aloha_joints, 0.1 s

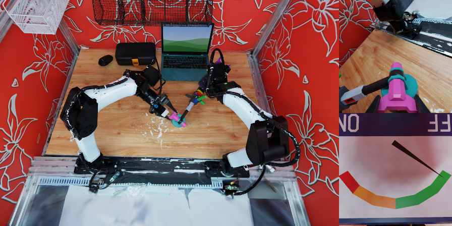R joints 17 84 58 -22 6 55, 384 -206 144, 67 10 -74, -45 -74 -50, 33. L joints -37 106 79 -50 60 107, 205 -40 157, -43 -76 -49, -61 65 -46, 42. Camera -154 -33 869, 46 0 -89, 2 -100 1
[-0.646, 1.843, 1.384, -0.879, 1.046, 1.866, 0.43, 0.300, 1.461, 1.014, -0.379, 0.103, 0.955, 0.34]

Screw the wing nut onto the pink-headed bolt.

[-0.641, 1.848, 1.390, -0.893, 1.032, 1.951, 0.39, 0.300, 1.461, 1.014, -0.379, 0.103, 0.955, 0.22]
